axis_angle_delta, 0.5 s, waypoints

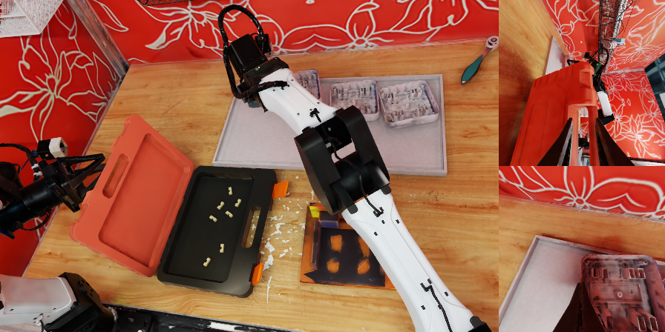R 561 52 58, 68 12 -72, 18 -98 1, 2. L 250 309 195, 70 -70 -13, -1 -19 98, 32. Camera -92 -191 705, 53 32 -79, 19 -95 -26

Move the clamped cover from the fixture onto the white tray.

right position: -0.2 0.0 -2.6; rotation: 0.33 0.94 0.00 1.2; gripper: 0.0
left position: 0.0 0.0 0.1; rotation: 0.93 -0.16 -0.33 0.4; gripper: 3.2
